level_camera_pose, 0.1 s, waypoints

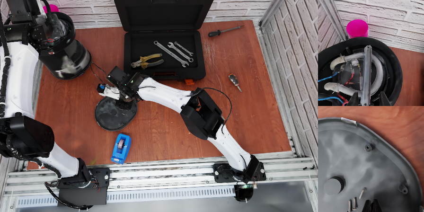R -163 828 330, -42 91 8, 19 1 98, 4. L -376 555 507, -23 64 73, 96 0 29, 24. Camera 856, 1 94 35, 100 -1 0
R459707333458591508519501598004 L406639377477564573596500529024

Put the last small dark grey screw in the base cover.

R459707332458591507519501598000 L406639377477564573595501530024
